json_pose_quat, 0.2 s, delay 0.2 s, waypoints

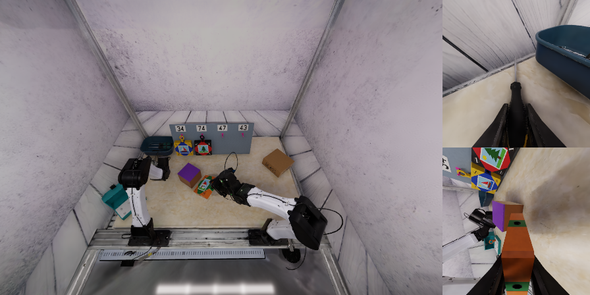R 240 -21 147, 50 61 -62, -25 -58 -78, 30. L 438 434 19, 48 78 -40, 85 -53 -2, 25. Camera -142 -67 893, 66 0 -75, 0 -100 0
{"right": {"position": [0.240, -0.021, 0.147], "rotation": [0.399, -0.869, 0.229, -0.181], "gripper": 0.030}, "left": {"position": [0.438, 0.434, 0.019], "rotation": [0.273, -0.735, -0.400, -0.475], "gripper": 0.025}}

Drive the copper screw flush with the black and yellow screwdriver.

{"right": {"position": [0.241, -0.021, 0.147], "rotation": [0.400, -0.869, 0.230, -0.181], "gripper": 0.000}, "left": {"position": [0.435, 0.425, 0.066], "rotation": [0.227, -0.784, -0.354, -0.457], "gripper": 0.000}}
